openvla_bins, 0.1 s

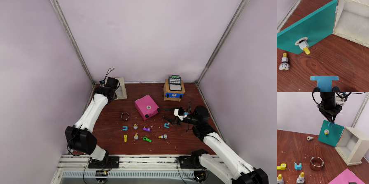R 163 133 667, -96 -17 21, 24 -89 38, 47. L -225 41 802, -34 12 93, 86 -37 36, 15. Camera 873, -2 -64 -77

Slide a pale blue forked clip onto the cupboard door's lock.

128 128 128 128 128 128 125 117 128 133 138 110 113 0
